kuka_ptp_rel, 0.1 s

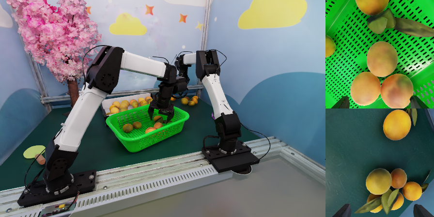R joints 1 136 129 -61 9 -52, 548 -334 116, 36 -16 -92, 69 -62 38, 71. L joints -67 127 111 -74 -16 -44, 210 -71 93, 26 12 -96, -36 -91 -21, 72. Camera -402 90 432, 88 -26 -40, -28 -96 0

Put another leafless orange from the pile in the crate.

R: PTP_REL {A1 -0.75, A2 1.79, A3 0.77, A4 1.10, A5 -1.67, A6 0.45}
R: GRIP(72.0)
L: PTP_REL {A1 0.44, A2 -0.27, A3 -2.05, A4 3.33, A5 -0.02, A6 0.40}
L: GRIP(72.3)
